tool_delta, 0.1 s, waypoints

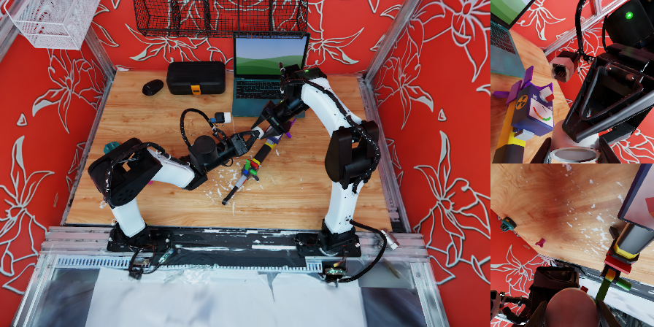R 49 697 476, -68 71 -19, 68 52 -51, 40. L 31 701 465, 82 0 57, 31 -83 -45, 40. Camera 869, 1 89 46, 100 -1 0

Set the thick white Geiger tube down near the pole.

R500499500500501500522 L500500500500500500495
